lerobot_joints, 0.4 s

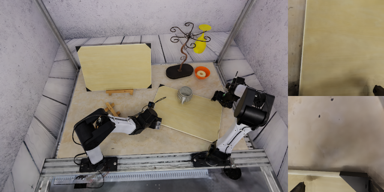R joints -27 109 66 -33 -12 3, 357 -454 23, 31 6 -95, -46 -86 -21, 80. L joints -56 101 41 10 -13 -31, 256 -6 23, 54 -40 -74, -42 -89 18, 93. Camera -149 44 891, 56 0 -83, -4 -100 -2
{"right_j1.pos": -27.5, "right_j2.pos": 108.9, "right_j3.pos": 65.6, "right_j4.pos": -33.4, "right_j5.pos": -11.9, "right_j6.pos": 3.3, "right_grip.pos": 84, "left_j1.pos": -55.6, "left_j2.pos": 100.6, "left_j3.pos": 40.6, "left_j4.pos": 9.6, "left_j5.pos": -13.1, "left_j6.pos": -30.6, "left_grip.pos": 98}

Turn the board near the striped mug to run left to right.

{"right_j1.pos": -23.8, "right_j2.pos": 115.4, "right_j3.pos": 73.7, "right_j4.pos": -38.8, "right_j5.pos": -17.1, "right_j6.pos": -2.7, "right_grip.pos": 84, "left_j1.pos": -63.1, "left_j2.pos": 99.8, "left_j3.pos": 41.9, "left_j4.pos": 2.7, "left_j5.pos": -19.8, "left_j6.pos": -44.4, "left_grip.pos": 98}
